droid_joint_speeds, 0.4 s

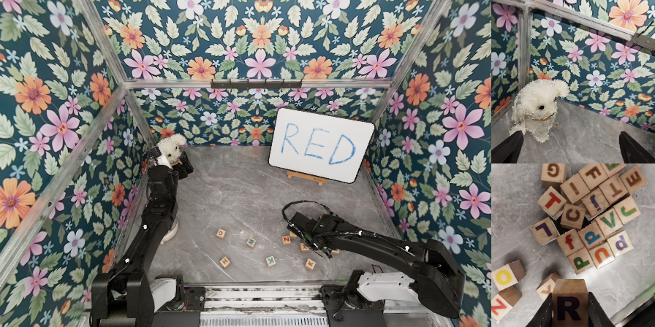R joints 51 73 44 -61 21 89, 166 -203 88, 27 -24 -93, -63 -78 2, 29. L joints 1 67 43 17 -7 -18, 406 330 301, 98 14 -13, 17 -94 28, 93. Camera -122 63 907, 64 0 -77, -1 -100 0

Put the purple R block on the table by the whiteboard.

[-0.15, 0.43, 0.28, 0.38, -0.05, -0.65, 0.83, 0.00, 0.00, 0.00, 0.00, 0.00, 0.00, 0.00]
